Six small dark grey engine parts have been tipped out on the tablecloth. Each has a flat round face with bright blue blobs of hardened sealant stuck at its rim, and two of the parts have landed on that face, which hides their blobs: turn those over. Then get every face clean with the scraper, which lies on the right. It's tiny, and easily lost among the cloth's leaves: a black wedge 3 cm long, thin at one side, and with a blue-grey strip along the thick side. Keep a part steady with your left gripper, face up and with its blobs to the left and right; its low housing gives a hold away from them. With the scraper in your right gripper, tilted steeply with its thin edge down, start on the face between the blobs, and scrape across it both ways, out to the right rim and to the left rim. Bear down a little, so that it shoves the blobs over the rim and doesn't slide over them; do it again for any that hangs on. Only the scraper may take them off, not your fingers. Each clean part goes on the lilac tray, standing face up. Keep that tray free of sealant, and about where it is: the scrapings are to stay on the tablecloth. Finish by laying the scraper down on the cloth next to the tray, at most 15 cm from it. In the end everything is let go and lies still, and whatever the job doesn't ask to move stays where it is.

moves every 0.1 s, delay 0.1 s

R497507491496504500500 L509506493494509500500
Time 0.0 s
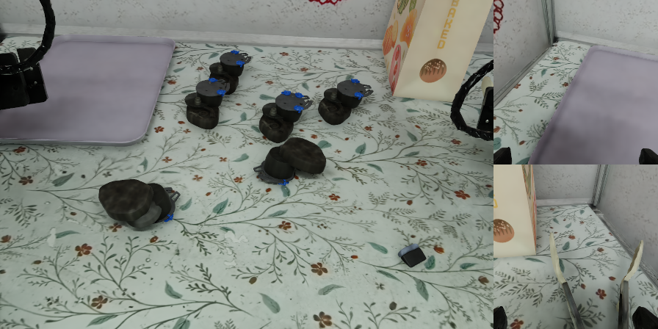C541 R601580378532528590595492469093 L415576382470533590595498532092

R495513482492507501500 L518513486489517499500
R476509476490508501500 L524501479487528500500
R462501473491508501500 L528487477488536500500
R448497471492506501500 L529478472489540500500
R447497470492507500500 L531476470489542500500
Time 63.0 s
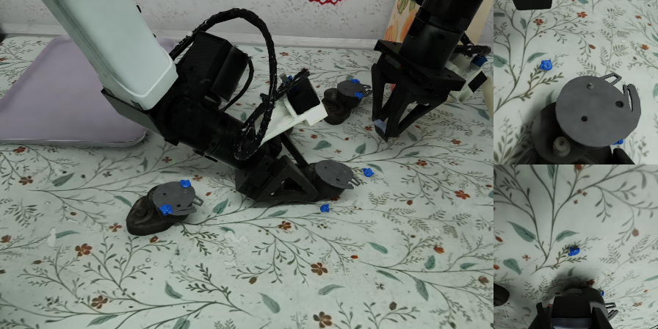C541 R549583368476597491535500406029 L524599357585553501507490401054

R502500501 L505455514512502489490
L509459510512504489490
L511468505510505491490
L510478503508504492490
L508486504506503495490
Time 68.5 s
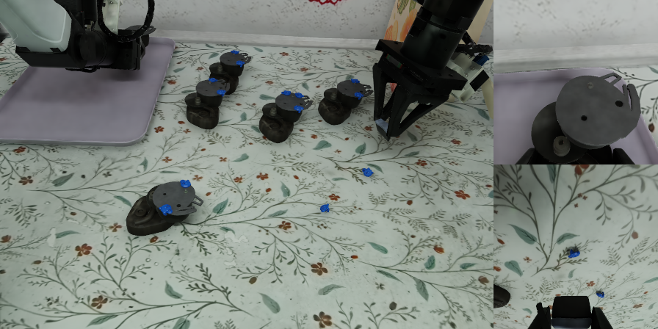C541 R550583368477597492535500406029 L445595441515544588599496485054

L501494504505500500490
L501490504505500500490
L502488505506501500490
L502487506506501499490
L501487506506501499490
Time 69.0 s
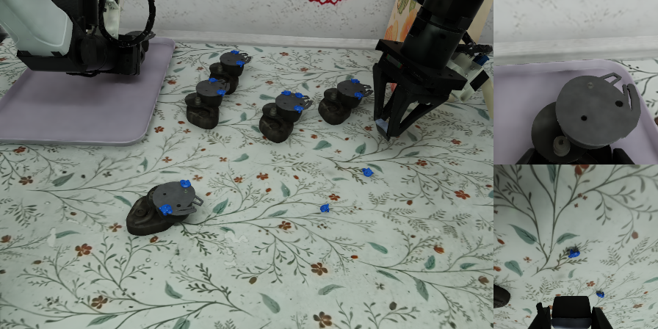C541 R550583368477597492535500406029 L445596441515545588599497485054

L501486506506501499490
L501489506507500499490
L501492507508500499490
L501499508508501499490
L501504508507501499490
L501516502502500500490
L501525496497500500490
L500534490492500500490
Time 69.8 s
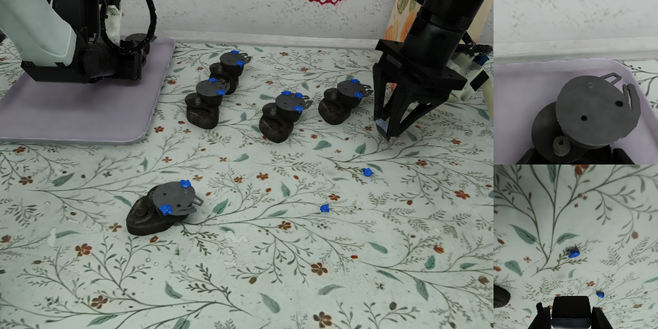C541 R550583368477597492535500406029 L445599442515541590599498485054

L500543484488499500490
L500542484487499500520
L500542484487499500520
L500542484487499500518
L499551481483499500500
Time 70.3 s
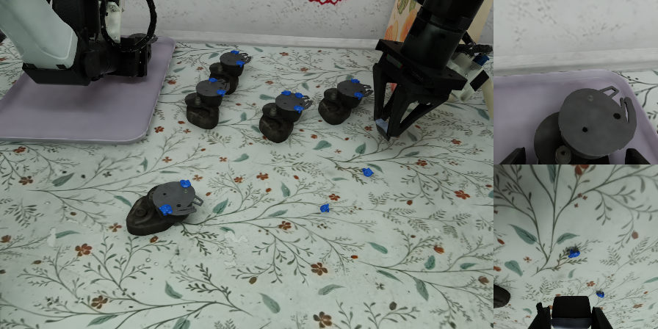C541 R550583368477597492535500406029 L445595444515535593599498484072

L498557479480499500500
L498557478479499500500
L498540478482500500500
L498519477486501500500
L498495470491503501500
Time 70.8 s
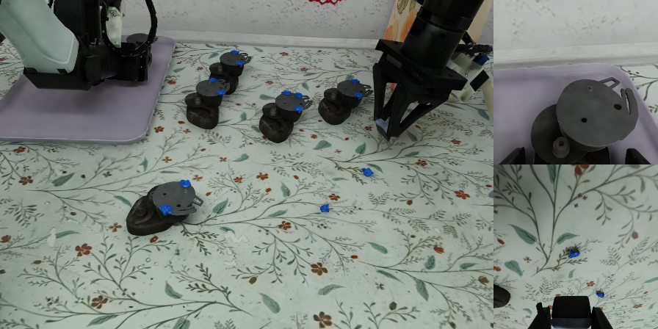C541 R550583368477597492535500406029 L445601441515540591599498484072

L498472464496505501500
L501463453497508501500
L505458449499510501500
L506463441499513502500
L507472436499515502500
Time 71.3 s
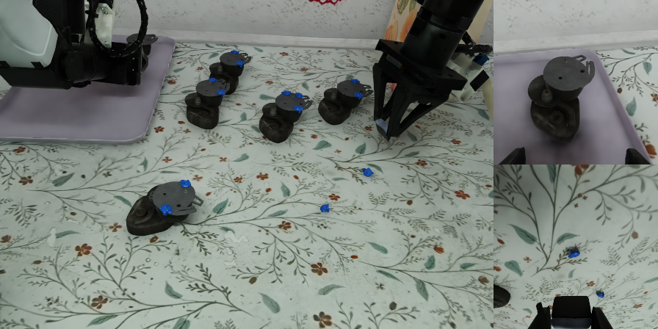C541 R550583368477597492535500406029 L448589423523541589597498476072

L510482428498518502500
L514487424498521502500
L517494418495523502500
L519499414492524501500
L520502412491524501500
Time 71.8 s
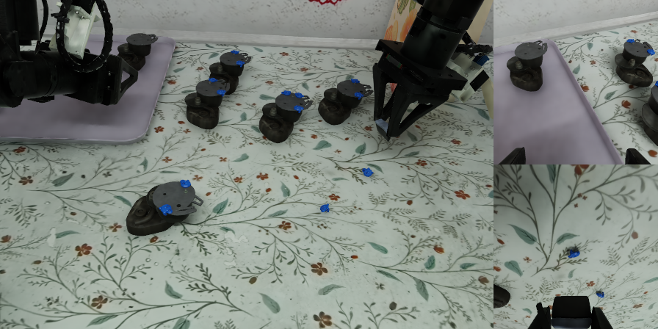C541 R550583368477597492535500406029 L451582397539540583591499458072

L521507408489524500500
L522510406488524500500
L522512404487524499500
L522512406488525499500
L522513408488525499500
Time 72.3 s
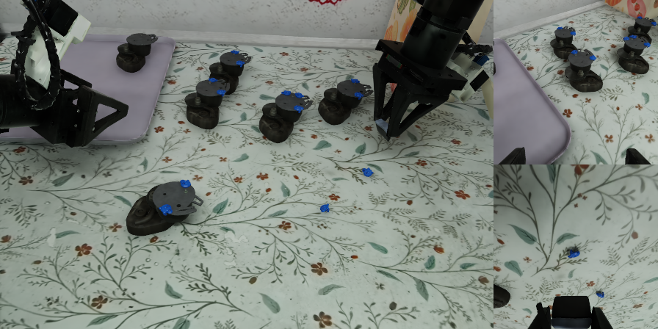C541 R550583368477597492535500406029 L457576367558540571577503436072

L520518417490524499500
L519522425491524499500
L516534437490522499500
L514539447490522498500
L510543461492520498500
